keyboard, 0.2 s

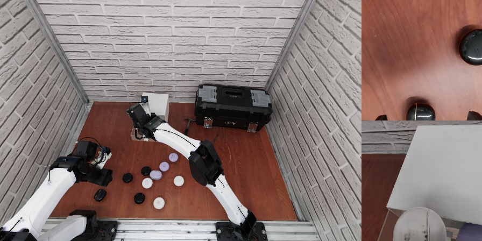R -171 706 595, -19 56 81, 98 14 14, 40. L -333 786 311, 6 97 23, 96 1 -29, 66. Camera 884, 1 78 63, 100 -1 0

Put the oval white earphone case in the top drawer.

R> x11 L> a7 f5 s10 k1
